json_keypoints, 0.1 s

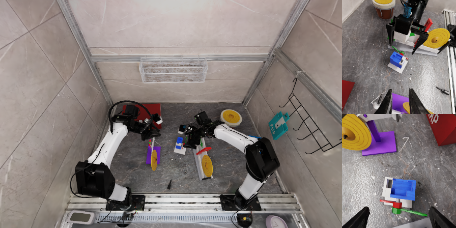R 320 -29 124, 8 63 -78, 99 -14 -1, 88. L 299 135 239, 13 -77 -62, -97 -24 9, 24. Camera -116 60 901, 64 0 -77, 0 -100 0
{"right": {"points": [310.5, -104.3, 216.6, 267.0, -21.6, 124.1, 373.5, -36.7, 123.1]}, "left": {"points": [283.0, 228.0, 313.1, 277.7, 130.1, 240.5, 320.3, 140.5, 236.8]}}

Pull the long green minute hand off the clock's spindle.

{"right": {"points": [308.3, -104.4, 225.4, 265.9, -20.2, 133.7, 372.6, -34.7, 134.3]}, "left": {"points": [282.9, 228.0, 313.1, 277.2, 129.9, 240.6, 320.6, 140.5, 236.8]}}
